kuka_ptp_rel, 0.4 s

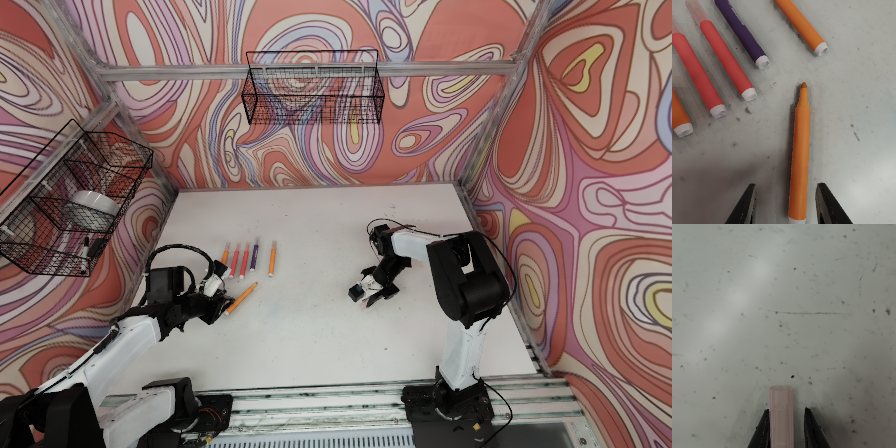R joints 18 111 66 -55 -28 -111, 255 -140 14, -29 41 -87, 81 58 0, 22. L joints 5 64 25 -18 23 31, 263 257 55, 54 -35 -77, -54 -84 0, 35. Camera -86 -45 792, 63 -2 -78, -4 -100 -1

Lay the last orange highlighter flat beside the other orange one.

R: PTP_REL {A1 0.09, A2 0.04, A3 0.37, A4 -0.19, A5 -0.02, A6 0.11}
R: GRIP(17.5)
L: PTP_REL {A1 0.01, A2 0.18, A3 0.16, A4 -0.11, A5 0.05, A6 -0.10}
L: GRIP(36.3)
